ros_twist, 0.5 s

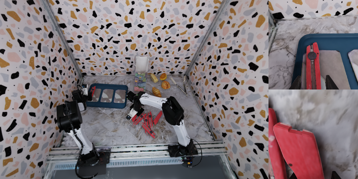R 300 -1 19, -2 7 -100, 72 70 4, 47. L 511 399 74, 90 -11 -43, -13 -99 -1, 35. Camera -113 73 882, 61 -8 -79, -9 -100 3

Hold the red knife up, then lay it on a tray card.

right_twist: {linear: {x: 0.000, y: 0.000, z: 0.001}, angular: {x: 0.00, y: 0.00, z: 0.00}}
right_gripper: {position: 0.000}
left_twist: {linear: {x: -0.069, y: -0.049, z: 0.019}, angular: {x: -0.12, y: 0.04, z: 0.01}}
left_gripper: {position: 0.063}
